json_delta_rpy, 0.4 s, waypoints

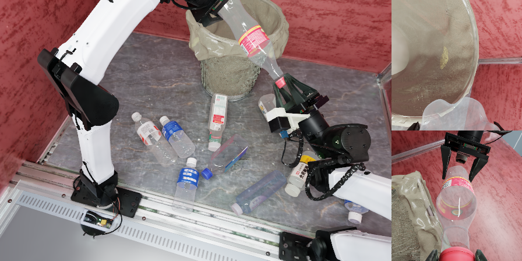R 298 -102 296, 61 71 37, -1 -45 89, 29. L 439 63 376, 64 -51 -58, 21 -60 77, 58. Camera -120 2 701, 51 13 -85, 25 -97 0

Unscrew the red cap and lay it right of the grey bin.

{"right": {"position": {"x": 42.8, "y": -34.4, "z": -47.0}, "rotation": {"roll": -6.4, "pitch": 25.0, "yaw": -11.8}, "grip": 0.18}, "left": {"position": {"x": 58.4, "y": 35.0, "z": 43.2}, "rotation": {"roll": -1.8, "pitch": -12.2, "yaw": 3.7}, "grip": 0.35}}
